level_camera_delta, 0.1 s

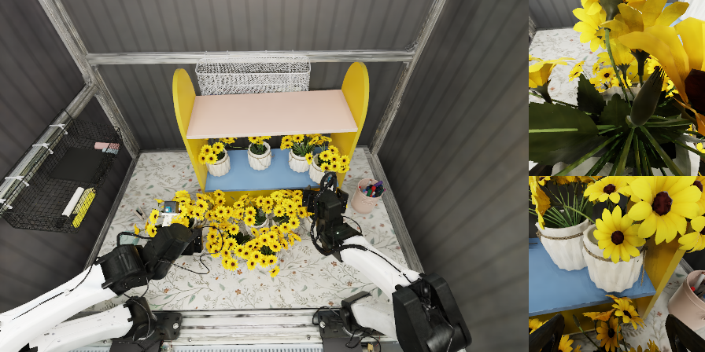R 187 683 491, 14 33 93, 99 0 -15, 92. L -246 663 342, 2 58 81, 100 1 -4, 89. Camera 879, -1 78 63, 100 2 0

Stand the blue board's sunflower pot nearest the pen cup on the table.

R500500500500500500501 L500502500500500499483
